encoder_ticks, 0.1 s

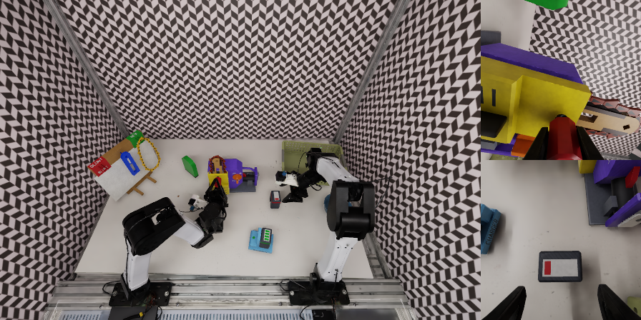R joints -3 109 80 -63 -38 -95, 348 -222 96, 0 61 -79, 100 1 0, 74. L joints -52 115 40 77 -54 -106, 370 54 136, 100 3 0, -1 29 96, 26. Camera -111 -40 878, 63 0 -78, -1 -100 0
2008,3285,2960,1331,1614,969,74,1458,3361,2498,2920,1437,841,26

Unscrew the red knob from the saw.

2008,3285,2960,1331,1614,969,74,1457,3360,2498,2918,1436,841,15
